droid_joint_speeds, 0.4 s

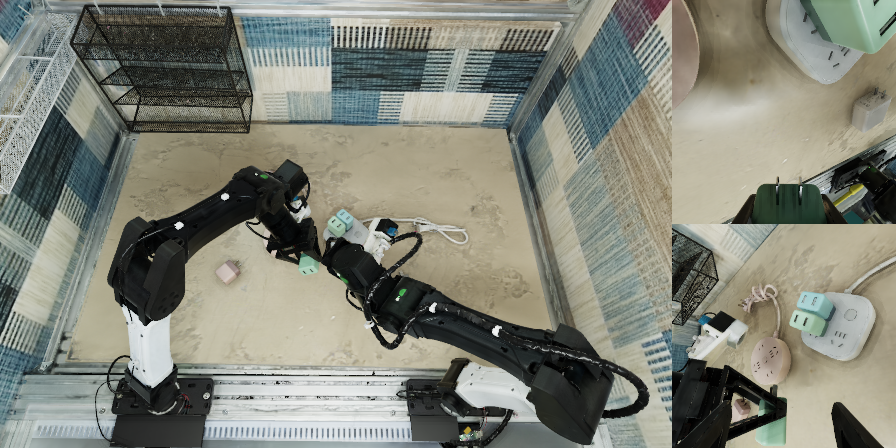R joints 54 69 41 -10 27 72, 268 -68 164, 77 29 -57, -21 -73 -65, 66. L joints -35 115 93 -64 31 -33, 275 7 103, -27 -45 -85, 3 -89 46, 39. Camera -94 -49 938, 48 0 -88, 0 -100 1

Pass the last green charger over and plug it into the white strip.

[0.18, 0.11, 0.11, -0.05, 0.06, 0.14, 0.26, 0.11, 0.02, 0.02, 0.18, 0.19, -0.50, 1.00]
